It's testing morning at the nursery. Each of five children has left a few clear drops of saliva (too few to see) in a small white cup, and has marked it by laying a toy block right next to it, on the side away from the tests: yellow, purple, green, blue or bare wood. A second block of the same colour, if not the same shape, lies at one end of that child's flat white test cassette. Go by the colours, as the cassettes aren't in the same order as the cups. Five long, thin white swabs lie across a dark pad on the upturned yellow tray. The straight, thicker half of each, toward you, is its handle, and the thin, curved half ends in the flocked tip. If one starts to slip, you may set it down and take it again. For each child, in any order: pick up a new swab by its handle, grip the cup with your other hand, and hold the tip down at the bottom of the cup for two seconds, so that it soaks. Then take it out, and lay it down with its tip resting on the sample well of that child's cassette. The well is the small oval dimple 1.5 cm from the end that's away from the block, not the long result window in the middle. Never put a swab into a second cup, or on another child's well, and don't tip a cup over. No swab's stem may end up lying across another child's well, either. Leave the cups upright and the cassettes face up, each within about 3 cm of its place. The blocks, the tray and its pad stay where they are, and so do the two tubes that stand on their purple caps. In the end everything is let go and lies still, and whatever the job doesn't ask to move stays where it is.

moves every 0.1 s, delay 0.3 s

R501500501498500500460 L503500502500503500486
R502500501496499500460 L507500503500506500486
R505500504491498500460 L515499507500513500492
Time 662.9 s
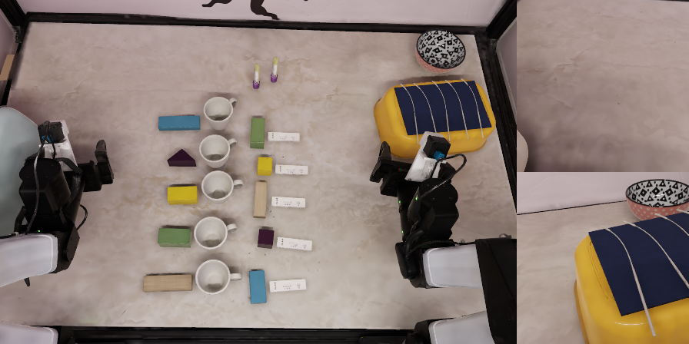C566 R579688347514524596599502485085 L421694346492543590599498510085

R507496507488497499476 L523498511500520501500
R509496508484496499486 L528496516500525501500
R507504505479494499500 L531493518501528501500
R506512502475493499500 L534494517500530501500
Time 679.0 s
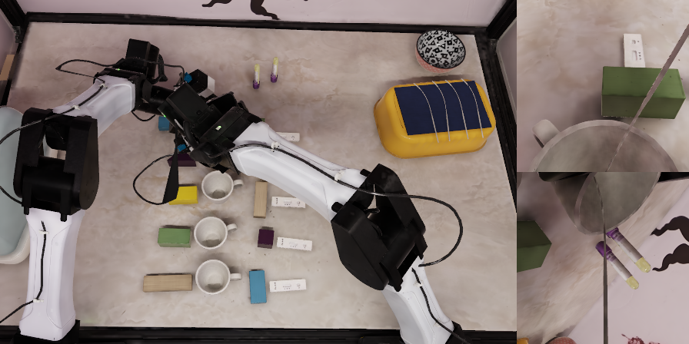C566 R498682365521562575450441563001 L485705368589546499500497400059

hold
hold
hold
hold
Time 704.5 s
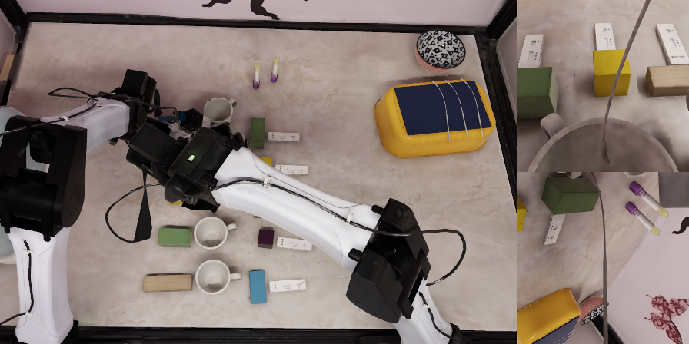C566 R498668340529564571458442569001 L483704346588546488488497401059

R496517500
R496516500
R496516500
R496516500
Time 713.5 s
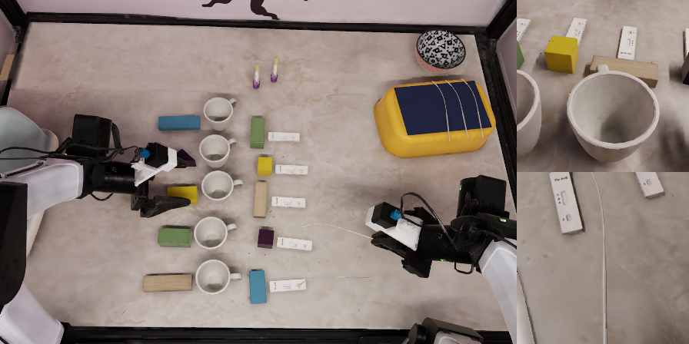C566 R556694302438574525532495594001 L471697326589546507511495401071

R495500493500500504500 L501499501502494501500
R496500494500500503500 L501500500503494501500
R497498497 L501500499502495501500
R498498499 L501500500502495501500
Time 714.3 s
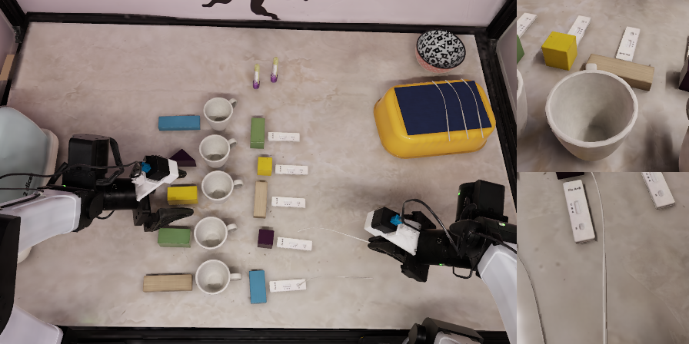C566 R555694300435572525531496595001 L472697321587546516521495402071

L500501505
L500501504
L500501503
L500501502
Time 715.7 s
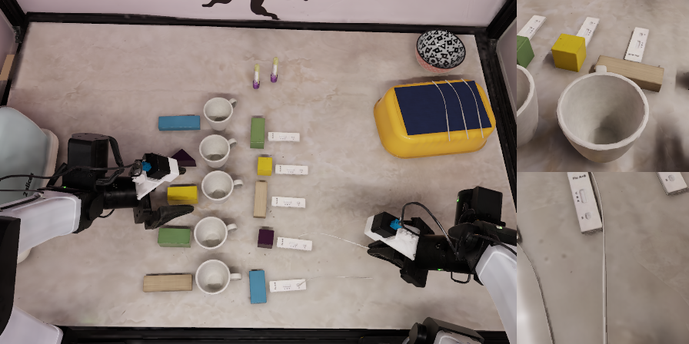C566 R556700297434572522533501594001 L472697322587546519522497403071

R507516505506498498500
R506514505505498499500
R506511506505498499500
R505510505504498499500
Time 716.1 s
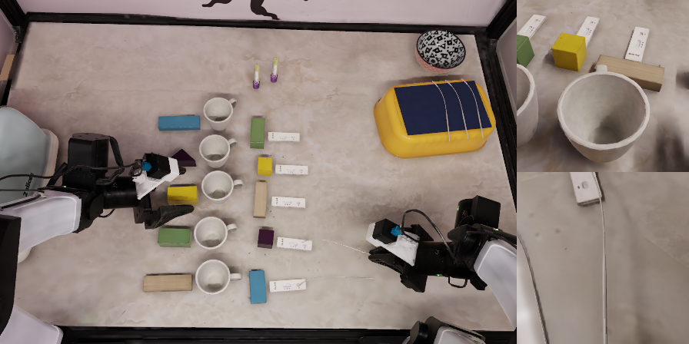C566 R558706297434572522533501594001 L472697322587546519522498403071

R503509504504498499500
R502510504504498499500
R502509504503499499500
R502507504503499499500
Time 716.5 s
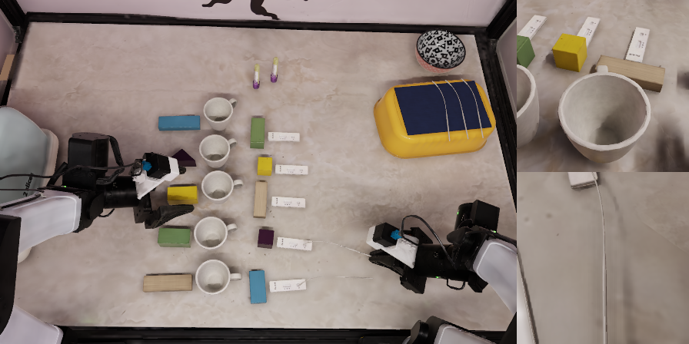C566 R559709297434572523532499595001 L472697323587546519522498403071

R502505504503499499500
R502503503
R502503502
R502502502
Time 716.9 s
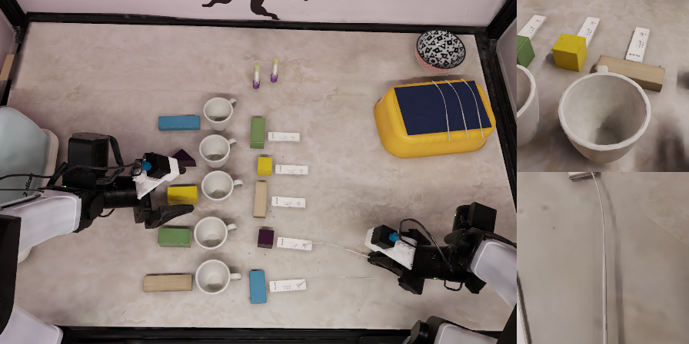C566 R559711297435572524532498595001 L472697322587546519522498403071

R501502502
R501502502
R501501502
hold
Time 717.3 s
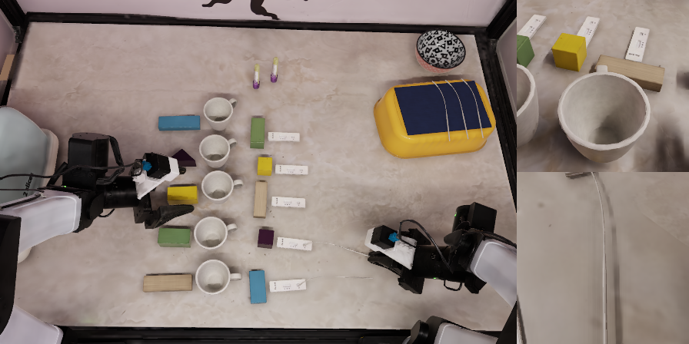C566 R559712298435572524532497595001 L472697322587546518522497403071

hold
hold
R500499500500500500515
R500499500500500500515
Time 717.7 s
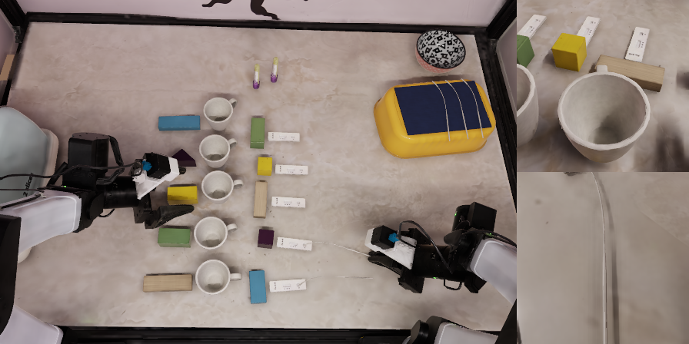C566 R559712298435572524531496595001 L472697322587546518522497403071

R500499500500500500511
hold
hold
hold
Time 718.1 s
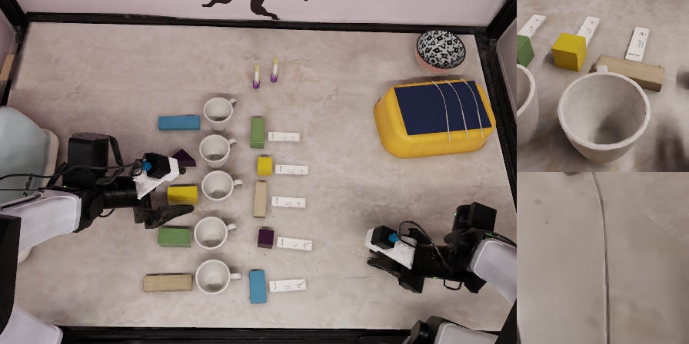C566 R559712298435572524531496595015 L472697322587546518522497403071

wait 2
R500496500
R500492500
R504481506500503500500
R509472512500506500500
R519465526500513501500
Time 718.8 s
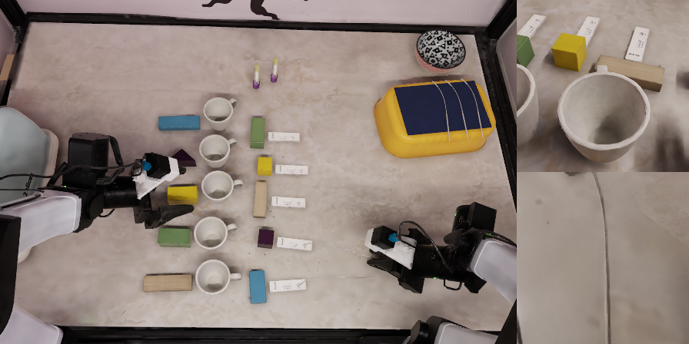C566 R559712298435572524531496595015 L472697322587546518522497403071

R525462532498519502500
R530461538497524503507
R531460542497527503507
R530465540497527503500
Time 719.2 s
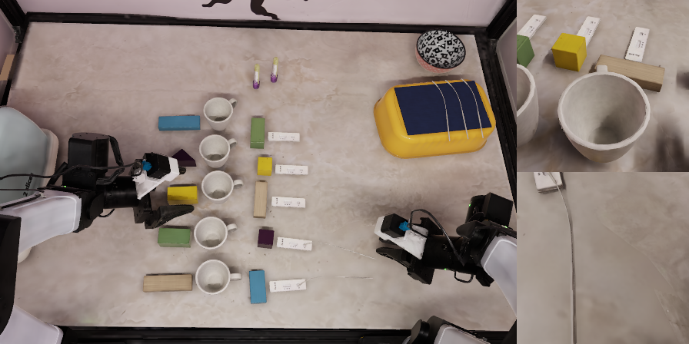C566 R564704304438572531537492592015 L472697322587546518522497403071

R528472538497527503500
R523481529498522502500
R525488530499524501500
R528492534500527499500
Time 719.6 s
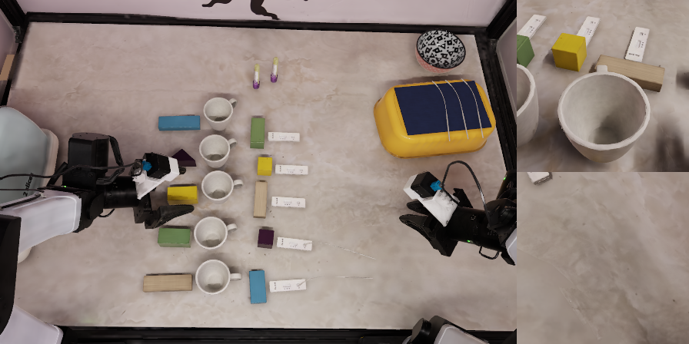C566 R574692316445571545559494581021 L472697322587546518522497403071

R532494539501530498500
R534494542502531497500
R535495543502532497500
R534496543502532498500
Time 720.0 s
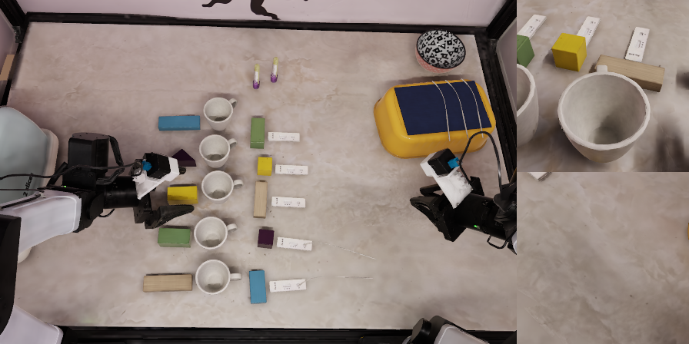C566 R580689324455571555577499563021 L472697322587546518522497403071

R535497543503533498500
R536494544504534497500
R537492545505534496500
R538490546505534496500
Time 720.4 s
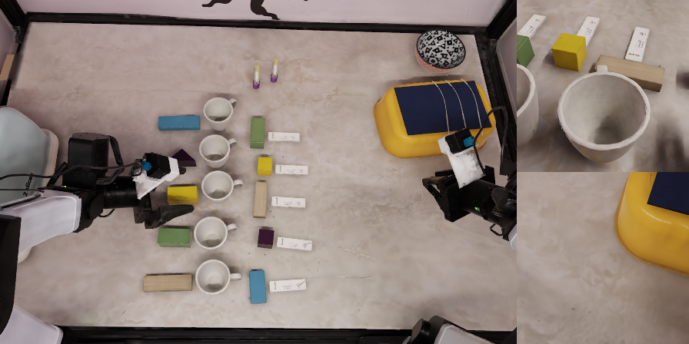C566 R587690332470572563590500543021 L472697322587546518522497403071

R537490548506531496500
R534491547507528496500
R526491537508521496500
R520494532508515496500
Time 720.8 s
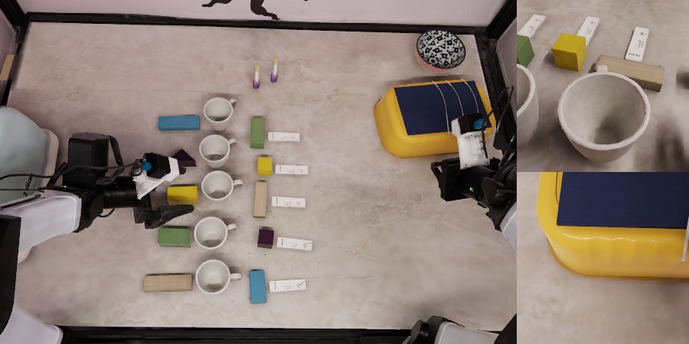C566 R595692341488574566599501516021 L472697322587546518522497403071

R516495530508510495500
R513496531507507495500
R511495529507506495500
R510492527508505495500
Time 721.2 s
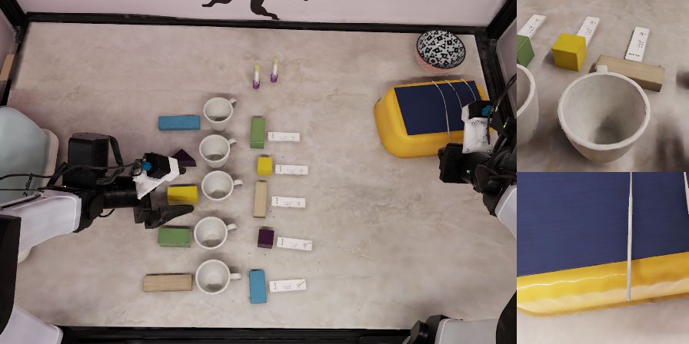C566 R600694348500574567600501500021 L472697322587546518522497403071

R510492524508504495500
R509493523508504496500
R509493523508504496500
R508492522508504496500
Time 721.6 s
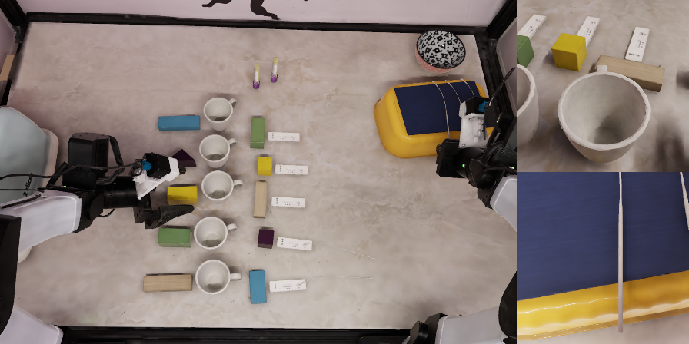C566 R602697351502575566600500497021 L472697322587546518522497403071

R507491521508503495500
R507490520508503495500
R507490519507503495500
R507490517507503496500
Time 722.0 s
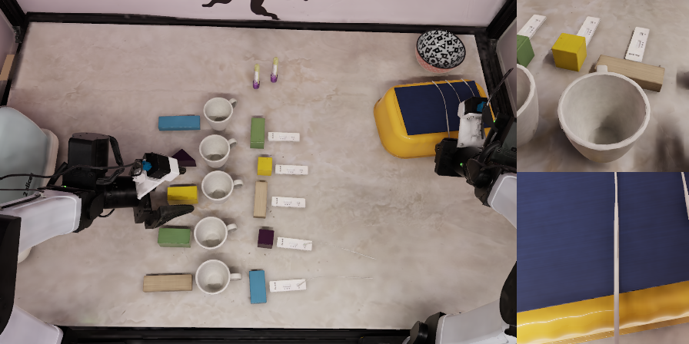C566 R602700353502574567600500496021 L472697322587546518522497403071

R507489516506503496500
R507488516507503496500
R507488516507503496500
R507489516506503496500
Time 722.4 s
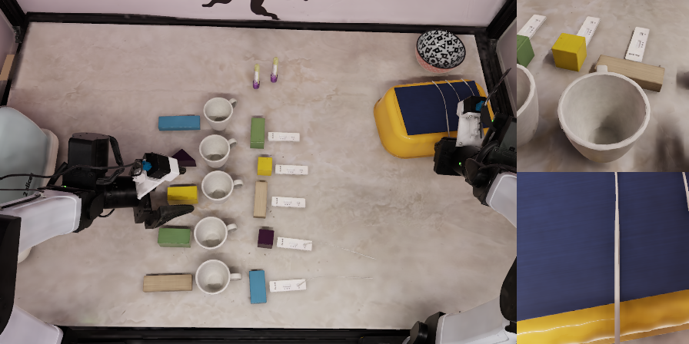C566 R602700354503574567600500497021 L472697322587546518522497403071

R506489514506503497500
R505492510505502497500
R503495505503501498500
R501499502
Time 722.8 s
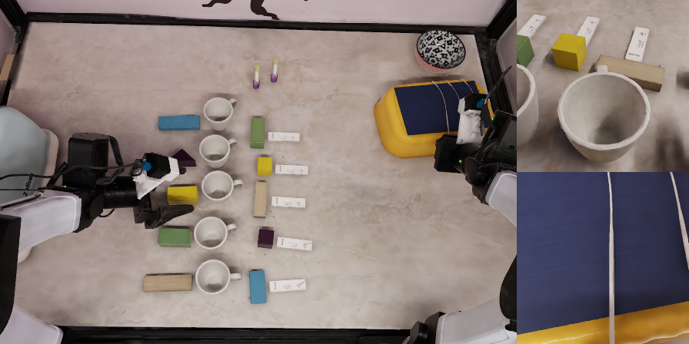C566 R603699356505572569600498495021 L472697322587546518522497403071

hold
hold
R499502499
R499501499
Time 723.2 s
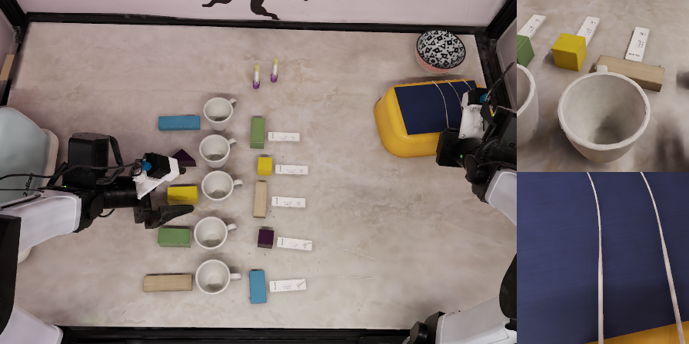C566 R604697358507569572600496494021 L472697322587546518522497403071

R499501499
hold
R499501499
R499501499
R499501499
R499501499
R499501499
R499501499
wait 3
R500501499499500501479
R500501499499500501479
R500500500500500500493
hold
hold
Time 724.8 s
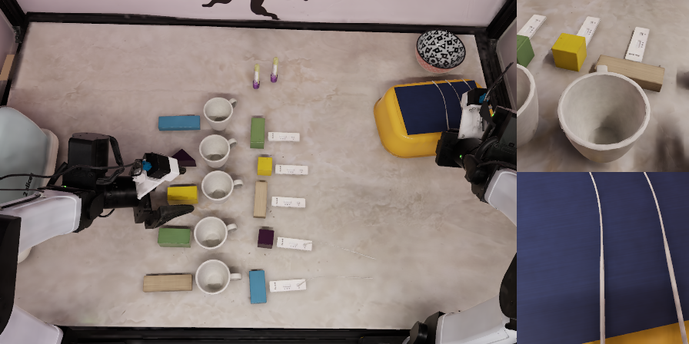C566 R604697358507570571600496494004 L472697322587546518522497403071

hold
R500495500 L502501500
R500490500 L503501501
R498480498500499499500 L506503502
R495471496500497497500 L508504503
R488468489501493492500 L510505505
R483469484502489486500 L511506506
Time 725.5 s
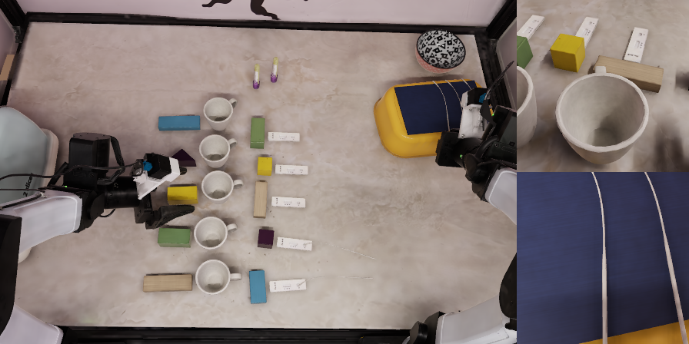C566 R604697358507570571600496494001 L473697322587546518522497402071

R478477479502486481500 L511507508501497501500
R476489473500484479500 L510507509501496501500
R475497471498483477500 L510507509502496501500
R476496472498483476500 L509508509502496501500
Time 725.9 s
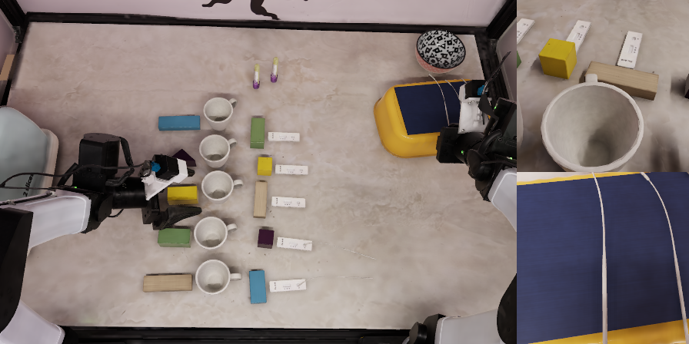C566 R599688356506569572599490501001 L476698322588546516520496402071

R476491475499483475500 L509509509501496501500
R476490475500484475500 L509509508501496502500
R477490476500484475500 L509508509501496502500
R477491475499485475500 L510507509502497502500
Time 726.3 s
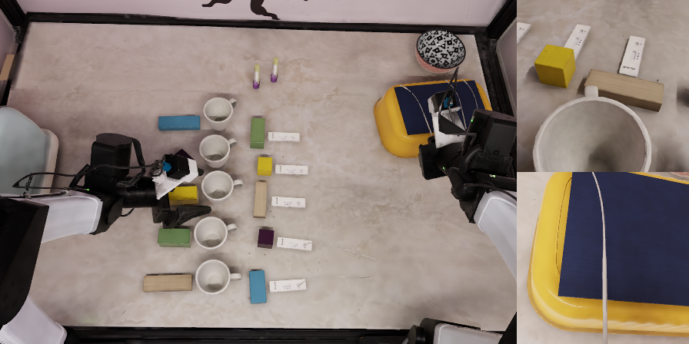C566 R589685350505568573594471521001 L480700323588545516520496402071

R477491476499485475500 L508506511502496501500
R476491476499485475500 L508504511503496501500
R476491477499486475500 L505502510503496501500
R476491477498486475500 L503500510503497501500
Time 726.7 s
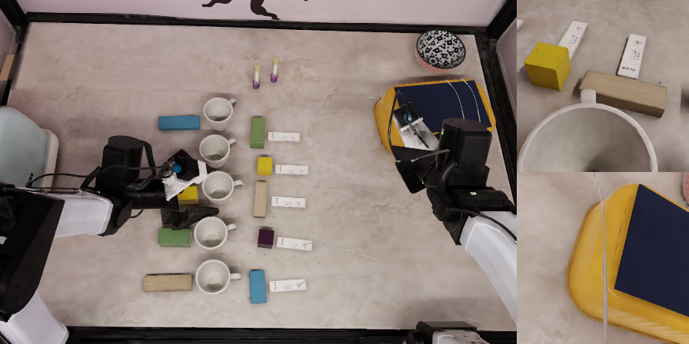C566 R577681344504566575579452538001 L484703323588546515520495402071

R475490479499487475500 L501500509503497501500
R475485481500487475500 L500500508503497501500
R488483489502493481500 L499501507502497501500
R488480491504493482500 L499501506502497501500
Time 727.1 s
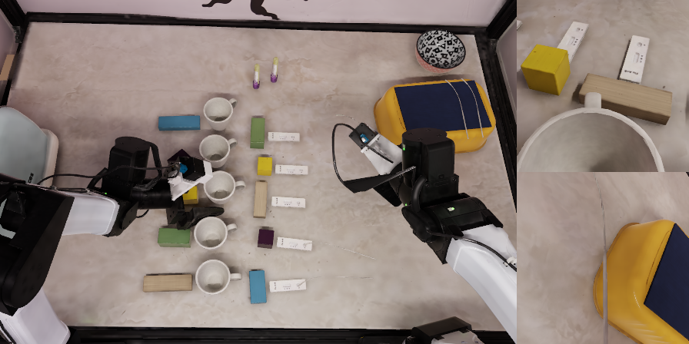C566 R562678337503567574554437556001 L486704324588546516520495402071

R485480490504492481500 L499501506502497502500
R486483492503493484500 L499501505502498501500
R481482492503492484500 L499500504
R481484492502493482500 L500500502
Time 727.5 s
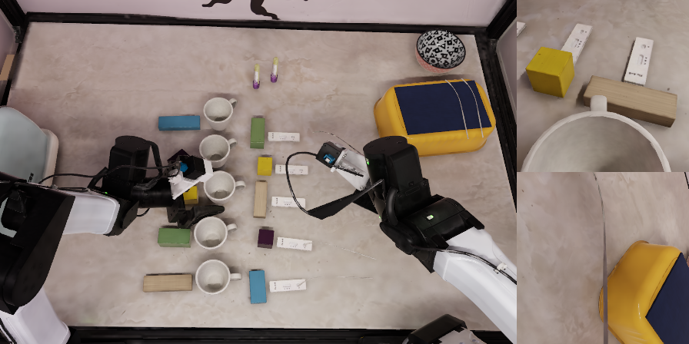C566 R553675333504566575533429562001 L486704325587546517521496402071

R484487492502494484500
R480486492502493484500 L500500501500500500481
R480485492502492482500 L500500500499500500481
R483486493502493484500 L500500500499500500490
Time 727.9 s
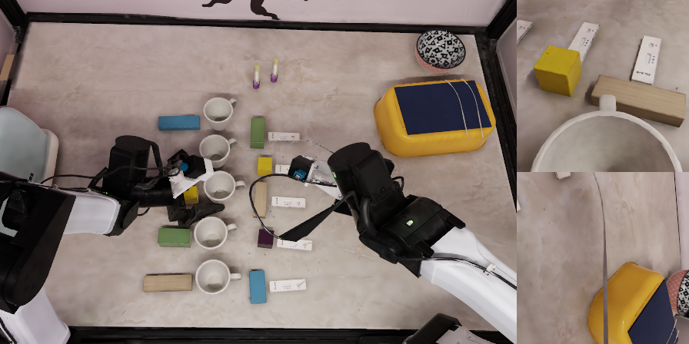C566 R544671331503565576517425564001 L486704326587546519522497403071

R479486492503492483500 L500500499499500500494
R479486491503492482500 L500500499499500500494
R480487493503493483500 L500499499500500500494
R478486492503492483500 L500499499500500500504
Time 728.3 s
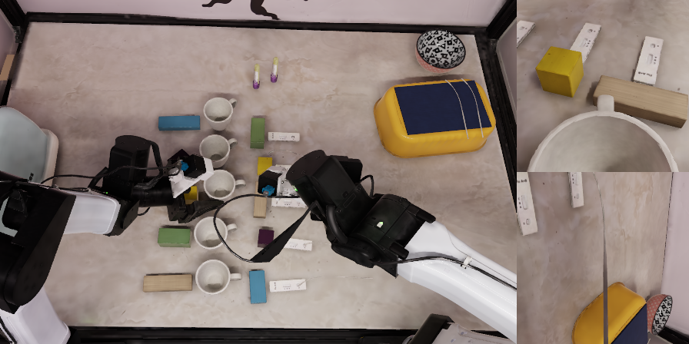C566 R533667328503565576497424565001 L486704326587546519523498403058

R478486492503492482500
R481487493503493484500
R479490494503492483500
R483493496503492482500
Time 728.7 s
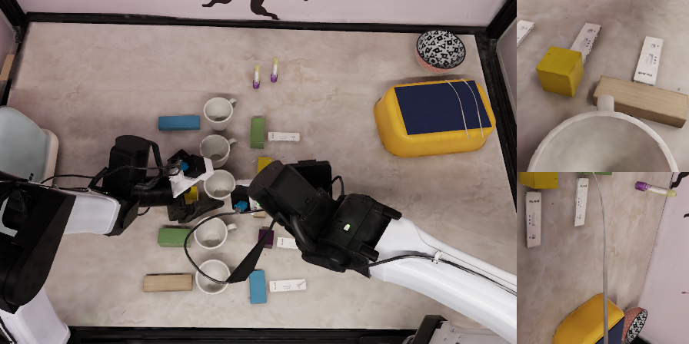C566 R521664325502564577478425563001 L486704326587546519523497403058

R485493498503492483500
R488497500503492484500
R492498502503493485500
R492499502503493486500
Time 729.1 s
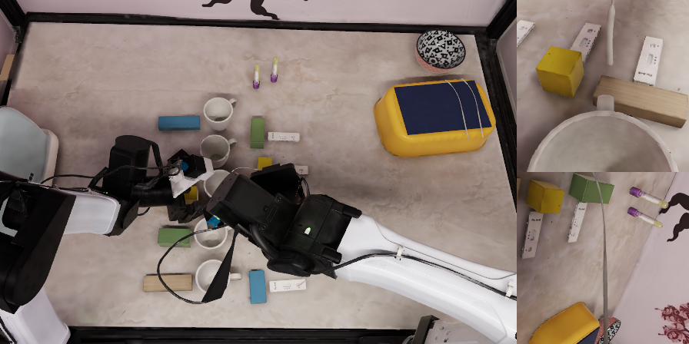C566 R510663323502564577462429560001 L486704326587546519523497403058

R493499502503494488500
R496497502503495490500
R498496503503496491500
R498496504503496491500
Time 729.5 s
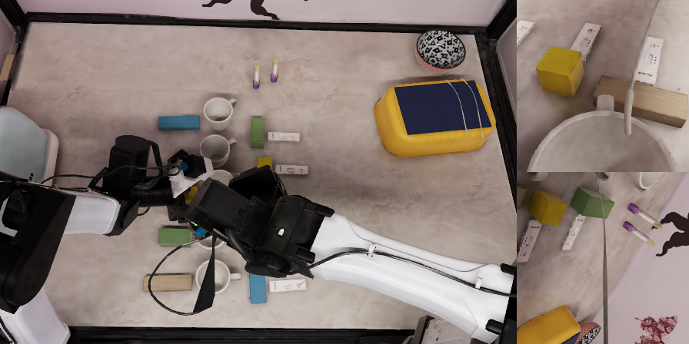C566 R506664322503564577451434557001 L486704326587546519523497403058

R497497503503496491500
R497498503503496491500
R499497503504497493500
R501496503504499495500
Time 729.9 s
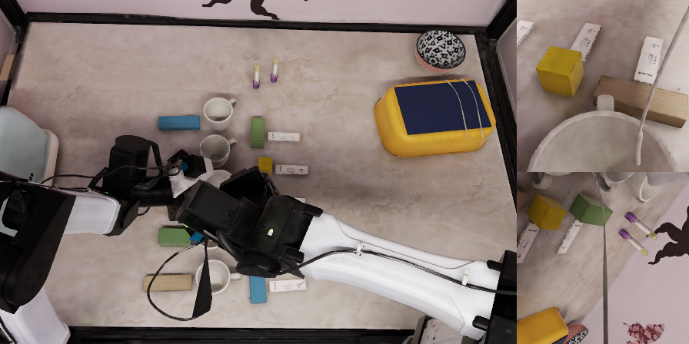C566 R503665323502564577443438554001 L486704326587546519523497403058

R502495503504500496500
R502495503504500497500
R502495504504500497500
R503494504504501497500
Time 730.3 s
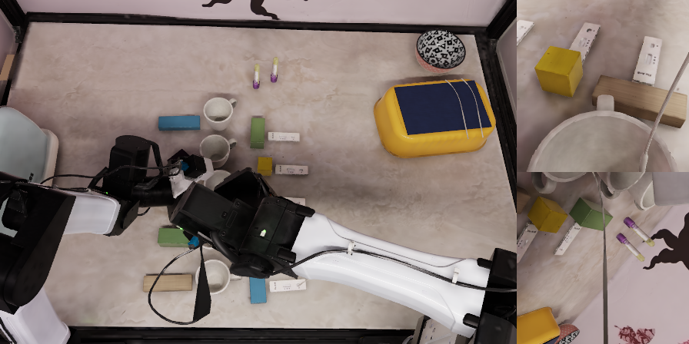C566 R502666322502564577439440552001 L486704326587546519523497403058

R503494504504501498500
R503495504503501498500
R503495503503501498500
R502496502
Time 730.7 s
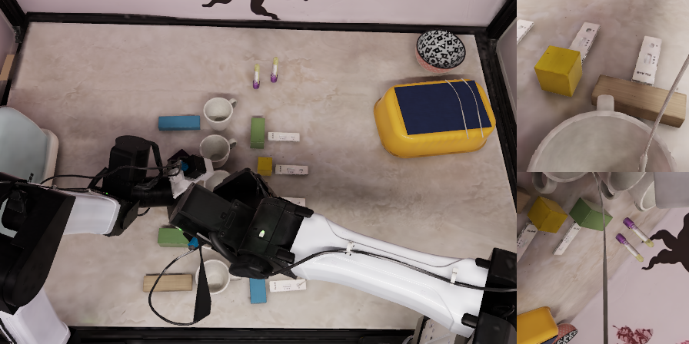C566 R502666322503564577438440551001 L486704326587546519523497403058

R502498501
hold
hold
hold
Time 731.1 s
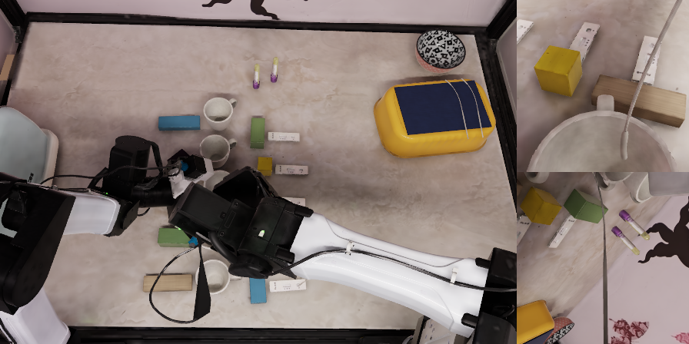C566 R502664323504561579438440550001 L486704326587546519523497403058

hold
R500504499
R499507500
R499509500
R499512500
R499513500
R500514500
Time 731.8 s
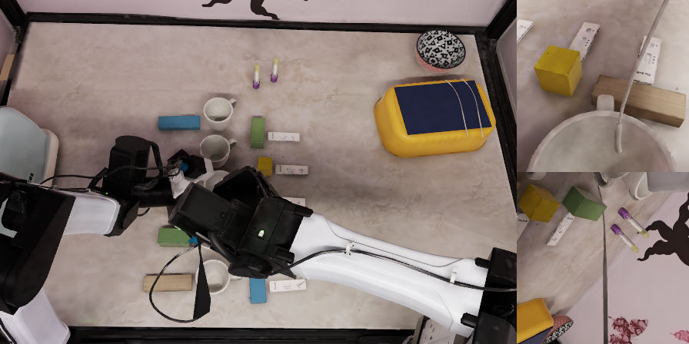C566 R502665324505561579438440550001 L486704326587546519523497403058

R500515500
R500515500
R500515500
R500515500
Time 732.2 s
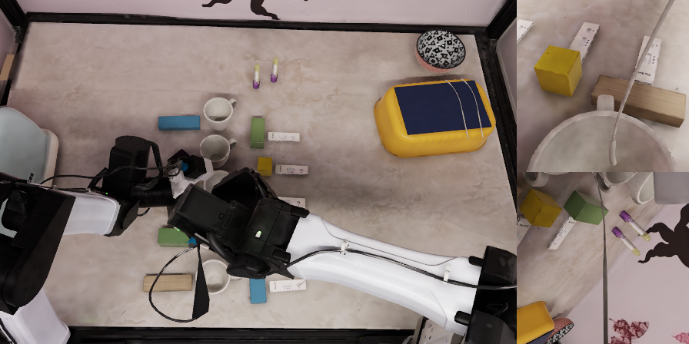C566 R502667324504561579438440550001 L486704326587546519523497403058

R499515500
R500514500
R500515500
R500515500
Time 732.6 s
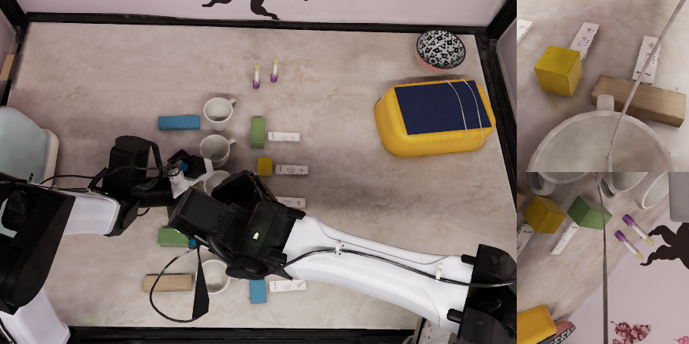C566 R502669324504561579438440550001 L486704326587546519523497403058

R500515500
R500515500
R500515500
R500514500
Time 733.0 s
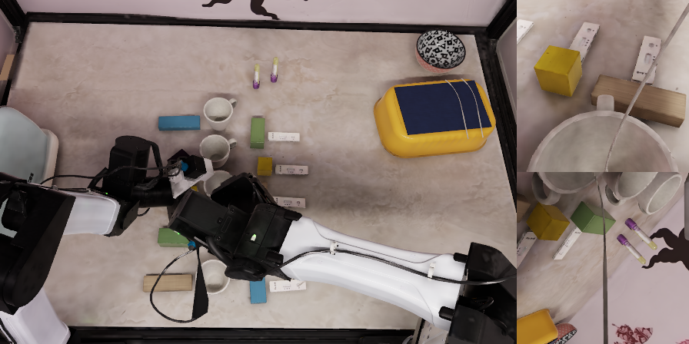C566 R501672324504561579438440550001 L486704326587546519523497403058

R500515500
R501515500
R501515500
R501515500
